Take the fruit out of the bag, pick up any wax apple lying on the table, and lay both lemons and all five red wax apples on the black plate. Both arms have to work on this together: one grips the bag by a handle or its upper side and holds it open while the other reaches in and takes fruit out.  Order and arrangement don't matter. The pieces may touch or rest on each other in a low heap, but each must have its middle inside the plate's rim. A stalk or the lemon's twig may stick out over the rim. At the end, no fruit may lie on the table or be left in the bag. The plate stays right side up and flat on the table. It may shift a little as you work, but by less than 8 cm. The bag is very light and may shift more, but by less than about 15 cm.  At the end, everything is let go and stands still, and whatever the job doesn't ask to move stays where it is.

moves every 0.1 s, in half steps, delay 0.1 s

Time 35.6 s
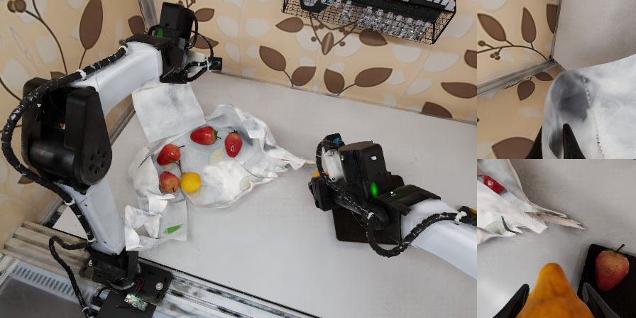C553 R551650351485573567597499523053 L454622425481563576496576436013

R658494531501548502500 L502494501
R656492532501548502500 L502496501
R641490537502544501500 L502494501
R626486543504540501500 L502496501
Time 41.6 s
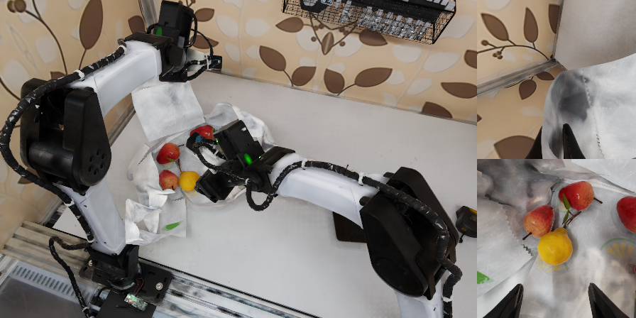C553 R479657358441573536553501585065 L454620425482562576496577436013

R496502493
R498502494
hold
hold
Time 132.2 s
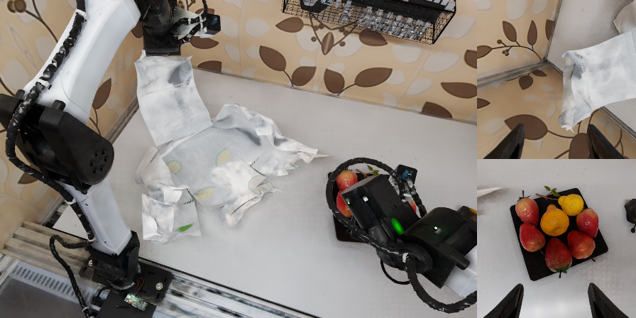C553 R569641321530577557591495459064 L457594408491575565506566425059

R502472512513502502500 L502486493
R502472512513502502500 L502484493
R502472514513502502500 L501486496
R502474514513502502500 L501484496
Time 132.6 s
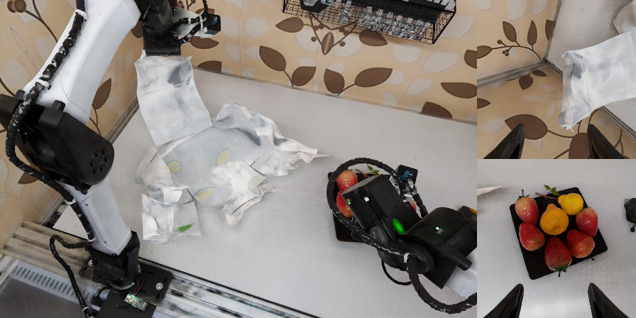C553 R569641321530577557591495459064 L457594408491575565505566425059

R502478512511502501500 L499488496
R501486510508502500500 L499490496
R502492506506502498500 L499494496
R501496504 L499494498
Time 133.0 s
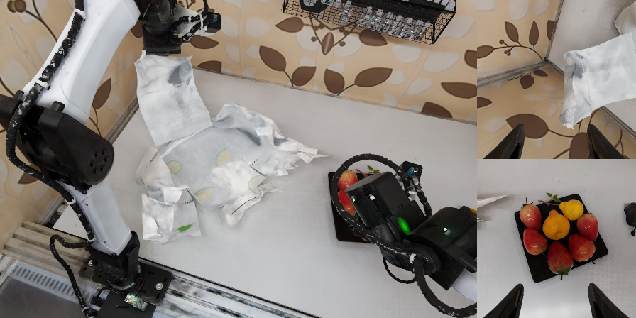C553 R569638322529575560591498459064 L457593408491575566506566426059

L499494498
L499494498
L499494498
L499494498
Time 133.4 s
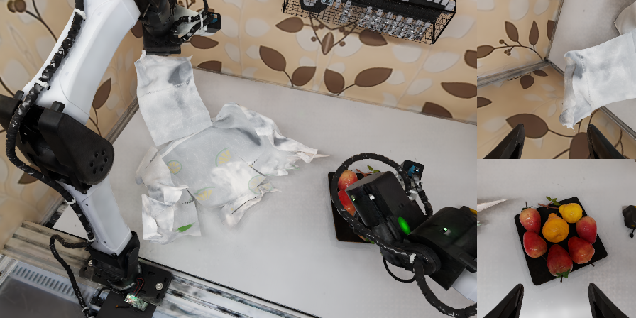C553 R569637322530574561591498458064 L457593408491575566506567426059

L499494498
hold
hold
hold
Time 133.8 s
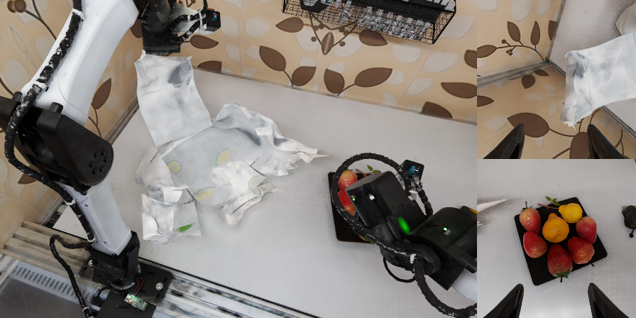C553 R569637322530573561591498458064 L457592408491574567506567426059

hold
hold
hold
hold
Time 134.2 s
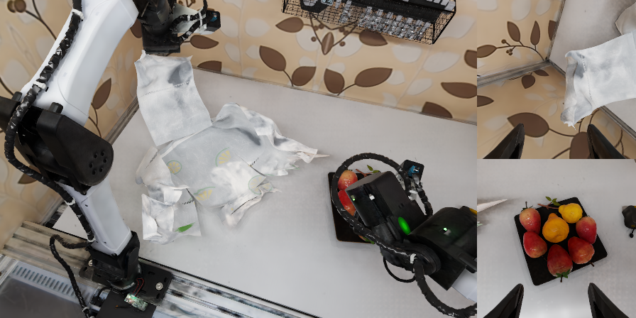C553 R569637322530573561591498458064 L457592407491574567506567426059

hold
hold
hold
hold
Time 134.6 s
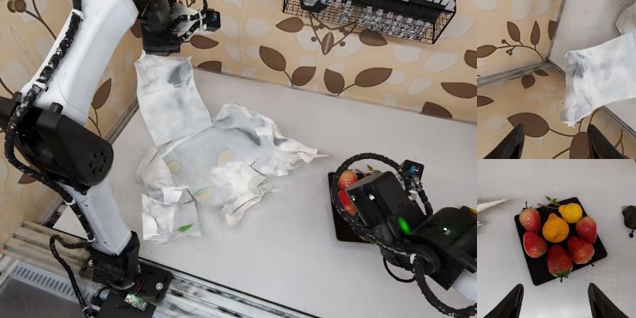C553 R569637322530573561591498458064 L457592407491574567506567426059

hold
hold
hold
hold
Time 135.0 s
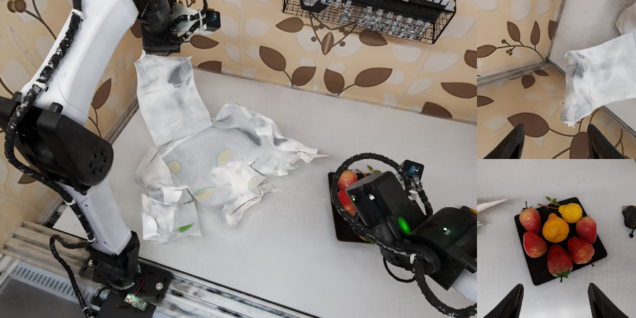C553 R569637322530573561591498458064 L457592407491574567506567426059

done
